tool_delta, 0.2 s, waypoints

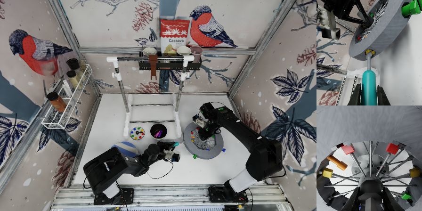R 285 763 382, -4 100 1, 81 3 59, 32. L 99 782 336, 78 28 56, 16 78 -60, 21. Camera 894, 1 77 63, 100 -1 0

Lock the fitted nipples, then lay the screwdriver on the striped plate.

R497508500496498500468 L493506489498499499479
